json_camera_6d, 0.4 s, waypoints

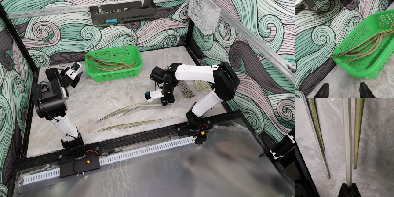R 92 29 1096, -9 62 78, -11 -78 61, 6. L -393 -155 1113, 29 -60 74, 77 61 19, 41. Camera 929, 0 -66 -75
{"right": {"position": [0.092, 0.029, 1.096], "rotation": [-0.990, 0.031, -0.137, -0.109, -0.782, 0.613], "gripper": 0.006}, "left": {"position": [-0.393, -0.155, 1.113], "rotation": [0.572, -0.511, -0.642, 0.766, 0.613, 0.195], "gripper": 0.041}}

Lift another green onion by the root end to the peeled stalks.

{"right": {"position": [0.084, -0.029, 1.053], "rotation": [-0.982, -0.162, -0.102, 0.062, -0.773, 0.631], "gripper": 0.004}, "left": {"position": [-0.393, -0.156, 1.112], "rotation": [0.572, -0.511, -0.642, 0.766, 0.613, 0.195], "gripper": 0.042}}
